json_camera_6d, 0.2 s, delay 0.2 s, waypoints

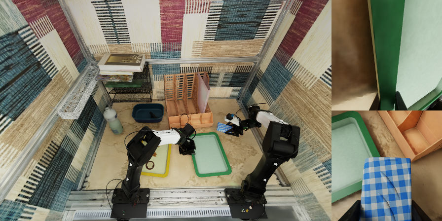R 410 122 931, -62 32 72, 35 -70 62, 59. L 172 276 898, 52 65 56, 85 -40 -33, 15. Camera 882, -3 -66 -75
{"right": {"position": [0.410, 0.122, 0.931], "rotation": [-0.703, -0.633, -0.324, 0.348, -0.704, 0.619], "gripper": 0.059}, "left": {"position": [0.172, 0.276, 0.898], "rotation": [-0.008, -0.650, 0.760, 0.852, -0.402, -0.335], "gripper": 0.015}}

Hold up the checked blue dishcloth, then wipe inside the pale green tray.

{"right": {"position": [0.442, 0.107, 0.953], "rotation": [-0.677, -0.694, -0.245, 0.476, -0.666, 0.574], "gripper": 0.018}, "left": {"position": [0.172, 0.276, 0.897], "rotation": [-0.006, -0.653, 0.757, 0.850, -0.402, -0.340], "gripper": 0.000}}
